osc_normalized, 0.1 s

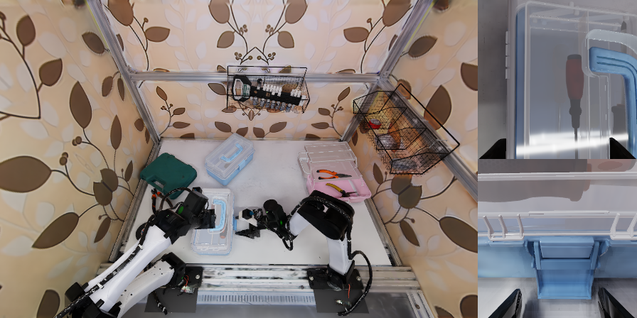R 197 66 23, 2 93 -36, 100 -2 -1, 62. L 187 203 128, 46 -18 -87, -2 -98 19, 77. Camera -130 60 882, 64 1 -77, 1 -100 0

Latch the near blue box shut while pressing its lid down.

[0.000, 0.010, 0.003, 0.000, 0.000, 0.000, -0.33, -0.002, 0.001, 0.000, 0.000, 0.000, 0.000, -0.36]
